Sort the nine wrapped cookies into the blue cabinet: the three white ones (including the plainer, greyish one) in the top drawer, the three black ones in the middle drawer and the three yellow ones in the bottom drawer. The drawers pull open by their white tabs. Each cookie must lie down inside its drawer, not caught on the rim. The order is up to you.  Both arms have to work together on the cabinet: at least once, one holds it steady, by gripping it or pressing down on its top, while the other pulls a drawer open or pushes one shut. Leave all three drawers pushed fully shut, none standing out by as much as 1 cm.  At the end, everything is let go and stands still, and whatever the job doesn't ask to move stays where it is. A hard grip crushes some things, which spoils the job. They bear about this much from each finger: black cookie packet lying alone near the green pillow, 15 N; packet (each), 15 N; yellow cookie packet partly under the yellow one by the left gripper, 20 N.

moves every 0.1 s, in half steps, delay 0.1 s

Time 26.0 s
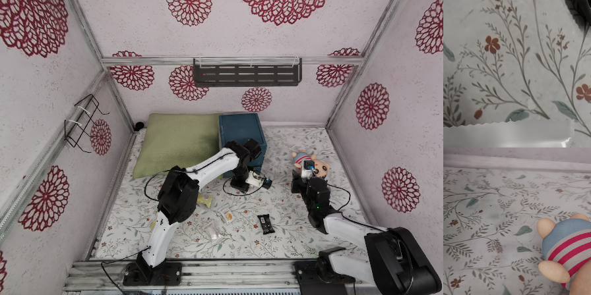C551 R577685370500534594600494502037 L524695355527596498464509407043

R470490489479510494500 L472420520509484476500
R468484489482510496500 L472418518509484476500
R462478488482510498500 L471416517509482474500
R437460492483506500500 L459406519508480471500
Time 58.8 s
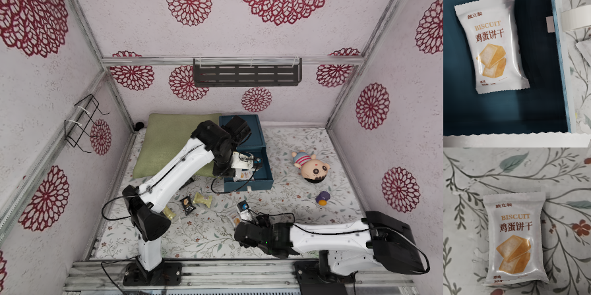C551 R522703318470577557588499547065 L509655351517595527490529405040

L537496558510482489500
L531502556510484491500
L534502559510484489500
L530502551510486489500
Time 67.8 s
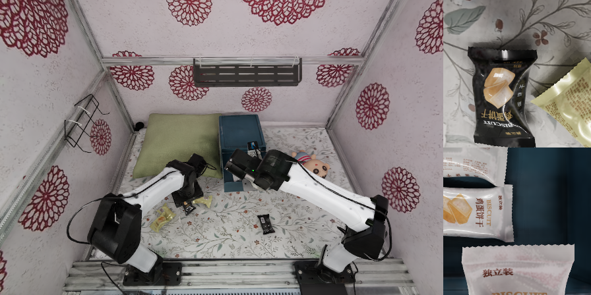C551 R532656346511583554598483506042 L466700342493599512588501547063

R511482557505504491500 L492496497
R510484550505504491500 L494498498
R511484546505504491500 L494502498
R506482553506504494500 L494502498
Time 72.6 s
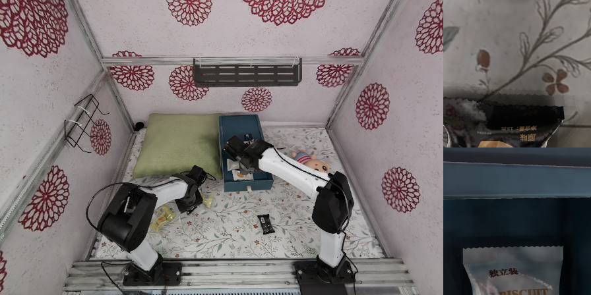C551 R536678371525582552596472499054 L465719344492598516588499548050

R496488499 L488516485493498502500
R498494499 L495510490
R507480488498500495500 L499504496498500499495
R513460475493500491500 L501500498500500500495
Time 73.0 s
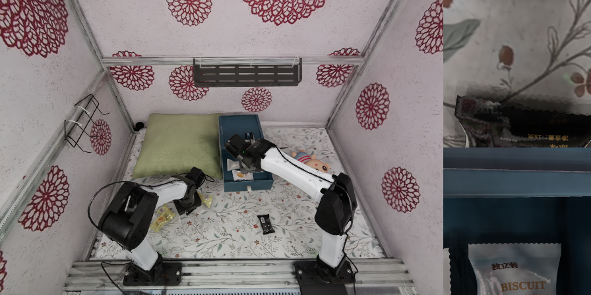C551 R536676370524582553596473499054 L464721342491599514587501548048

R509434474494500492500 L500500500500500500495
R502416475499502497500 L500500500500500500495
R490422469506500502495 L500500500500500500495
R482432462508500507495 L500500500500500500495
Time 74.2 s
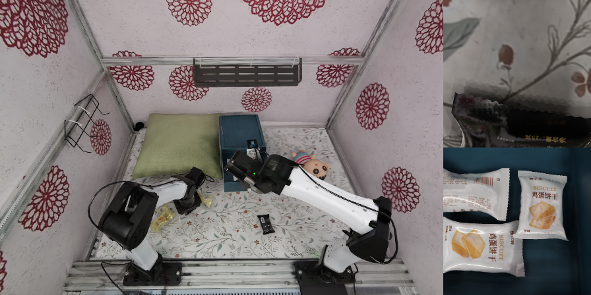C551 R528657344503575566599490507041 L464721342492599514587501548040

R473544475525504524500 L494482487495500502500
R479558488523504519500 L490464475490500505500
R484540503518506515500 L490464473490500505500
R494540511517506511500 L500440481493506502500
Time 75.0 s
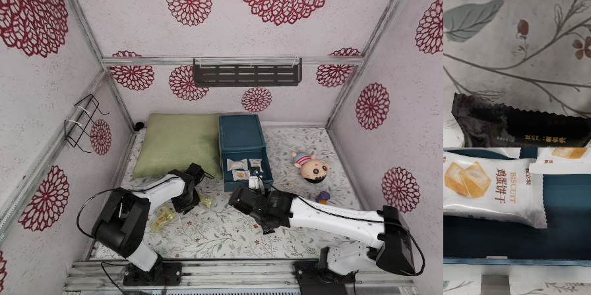C551 R529676338497568573600497507041 L463711339491599510589504545040

R492486512511504506500 L535436481495548496500
R495490509510502501500 L538434482496554494500
R497492509508502501500 L535438479496554494500
R499492508507502498500 L532438475494556494500
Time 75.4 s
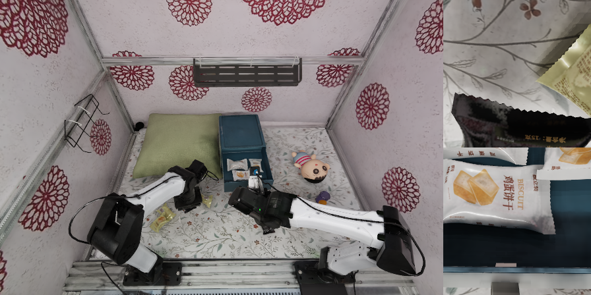C551 R528675339495567574600500507041 L468704337496600508597502523040

R501496504505502498500 L533436474496556494500
L535432474496558494500
L537430475498558495500
L535428479498558493500
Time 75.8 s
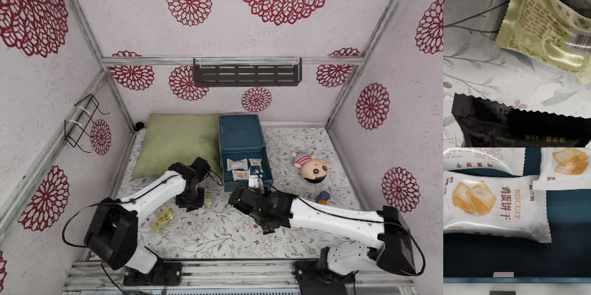C551 R528674340496565576600499506041 L473697334500600506600500496040

L524446481500542494500
L521450482502538494500
L521452482502536494500
L526448488503536492500
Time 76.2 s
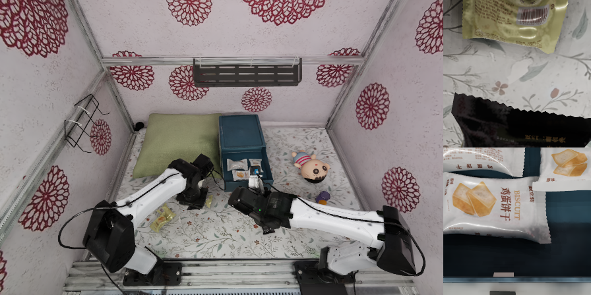C551 R528674340496564576600499506041 L476691332502600505597499476040

L522456493505526493500
L518460492505524493500
L516464491504522495500
L518460492505522493500
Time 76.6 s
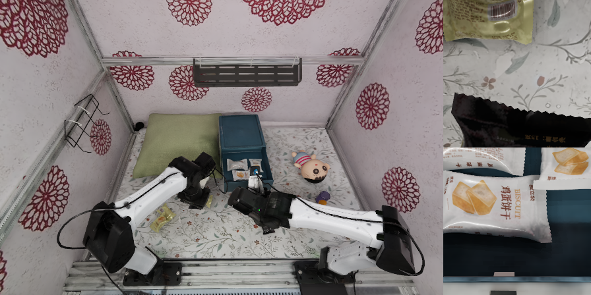C551 R528674340496565576600499506041 L478688332504600504593498463040

L519460494506520494500
L519460494505520493500
L520460492505520493500
L517464495505516493500
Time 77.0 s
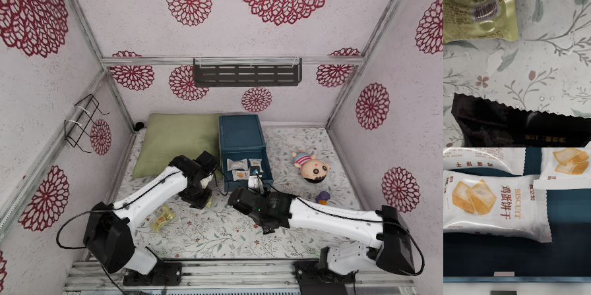C551 R528674340496565576600499506041 L480685331505600505590497457040

L513472494505510493500
L510476495504506495500
L510478495504504495500
L510478497504504495500
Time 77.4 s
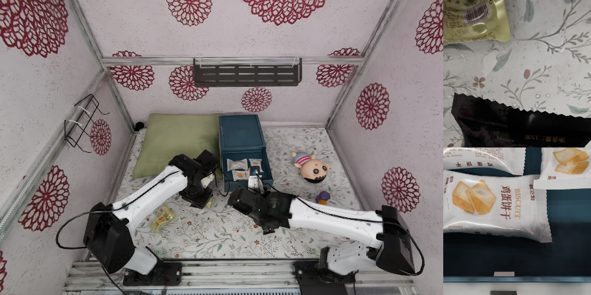C551 R528674340496565576600499506041 L481685331506600505589497454040

L510478497504504495500
L507480498504502495500
L504484499
L503492499
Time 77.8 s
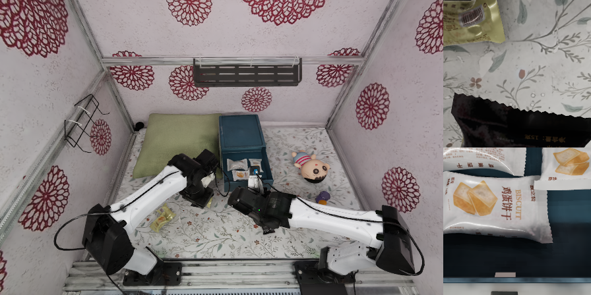C551 R528674340496565576600499506041 L482682331508599506588496453040

hold
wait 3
R494500517501500504500
R486498533499498508500
R484498556499498508500
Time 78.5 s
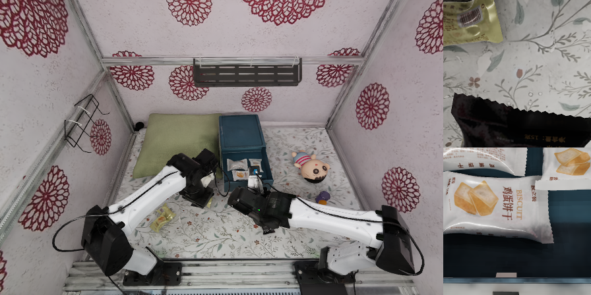C551 R527674341495565576600499507041 L482681330508599506588496452040

R483496570500498506500
R484494579502496505500
R485494584502496505500
R487494584503496503500
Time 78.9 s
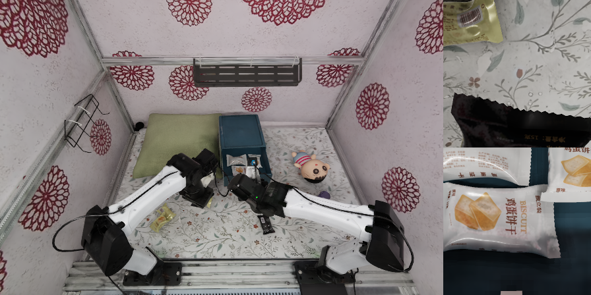C551 R527675352496566575600500506041 L482681330508599506588496452040

R486492586503496503500
R486494586503496503500
R488494587503494503500
R488494587503494503500
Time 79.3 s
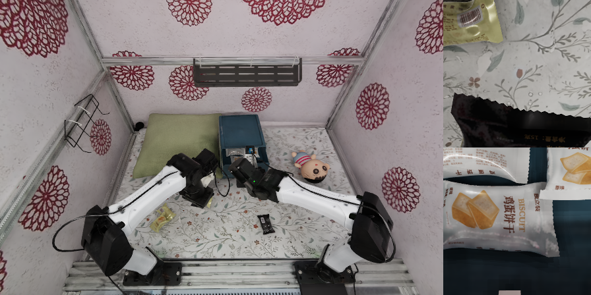C551 R526675365496566575600499505041 L482681330508599506588496452040

R490492586503496503500
R489492583
R491494578
R495494568504498501500
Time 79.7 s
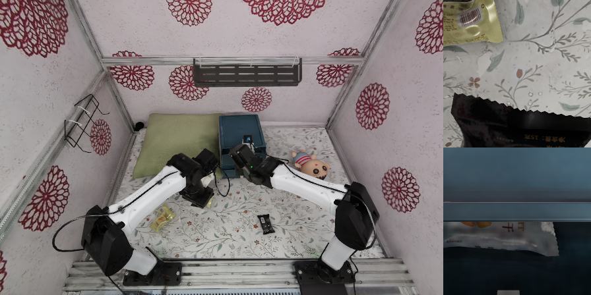C551 R525676377497567574600499506041 L482681330508599506588496452040

R496494558
R498492542
R498494525
R503490497507500505500
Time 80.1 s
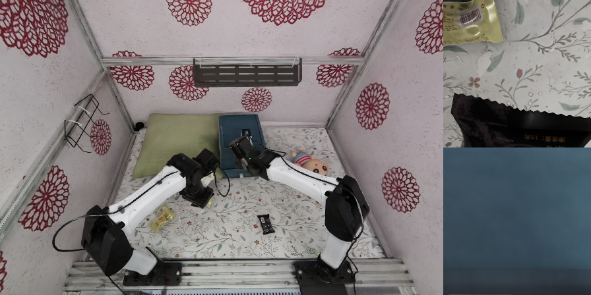C551 R525676382497567574600497506041 L482682330508599506588496452040

R506488477509502503500
R498484463516504508500
R493472455524506511500
R486480455533504514495
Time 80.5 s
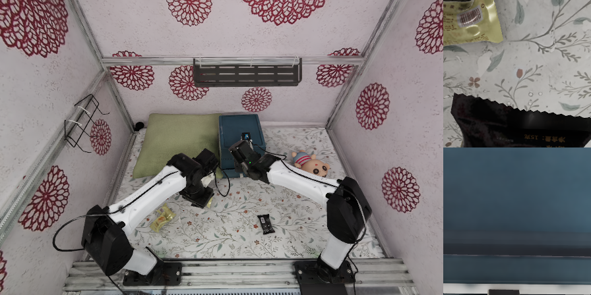C551 R524678377497565576600496507041 L482682330508599506588496452040

R490492462537506515495
R501504475534506512500
R507498488532508511500
R513486494529506513500
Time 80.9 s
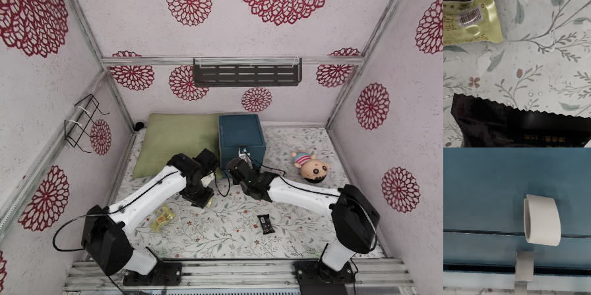C551 R523683370496557582600495508036 L482682330508599506588496452040

R517478495528506512500
R515474495526504511500
R513476494522504510500
R513482494518502509500
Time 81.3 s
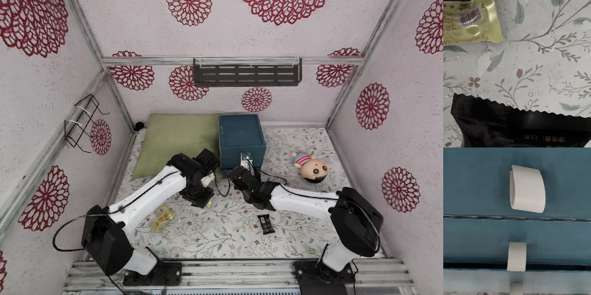C551 R524684368496550587600497507036 L482682330508599506588496452040

R513484492517502506500
R515486493517502506500
R513484492515502505500
R512480496512502507500
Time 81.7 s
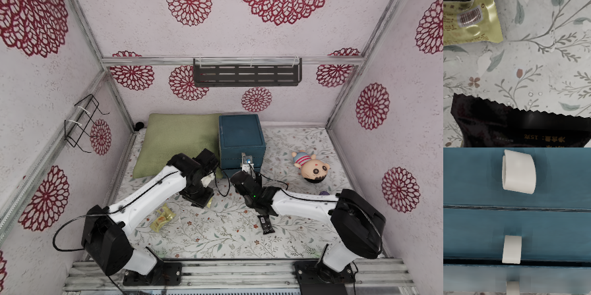C551 R525686367495546589600496507036 L482682330508599506588496452040

R509478499511502506500
R508478501510502508500
R509482499509502505500
R510484497507502505500
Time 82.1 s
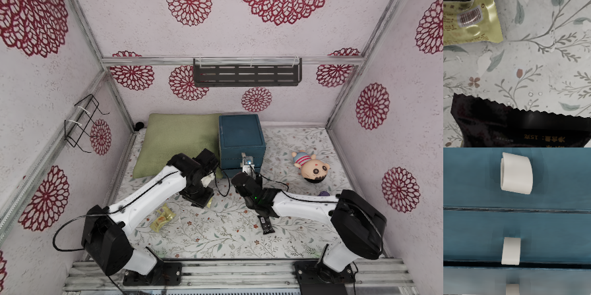C551 R525685367495544590600497507036 L482682330508599506588496452040

R510484497507502505500
R507484498505502504500
R504490501
hold
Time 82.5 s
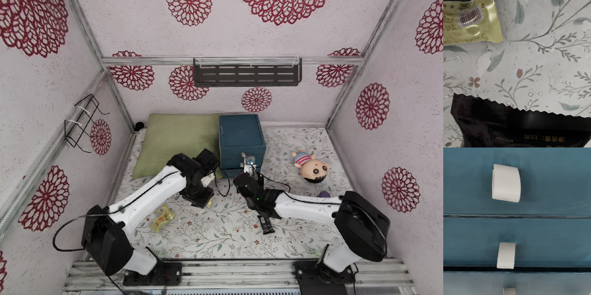C551 R526682367495542591600499506036 L482682330508599506588496452040

hold
R501504498
hold
R491512518501500503500
R483522536504498508500
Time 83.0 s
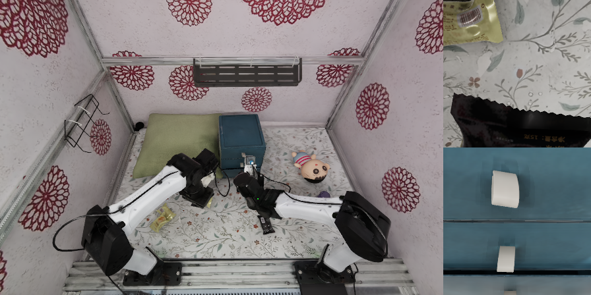C551 R526682367495541591600500506036 L482682330508599506588496452040

R484538551502498505500
R485554558
R489548555497496501500
R486534552497496501500
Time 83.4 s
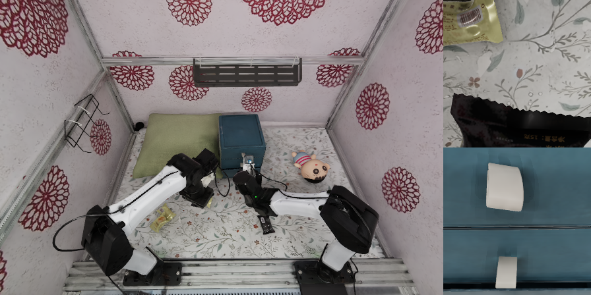C551 R526689373496541591600499505036 L482682331508599506588496452040

R484520545497496501500
R484514543
R487510529499496502495
R487510519497496501495
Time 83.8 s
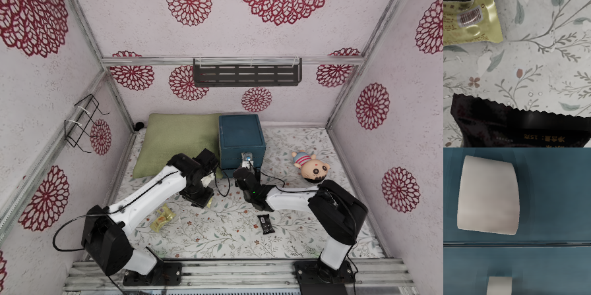C551 R526692378496541591600499505034 L482682331508599506588496452040

R486508514497496501495
R489508513497498501495
R491510514498498499495
R493510512498498499495
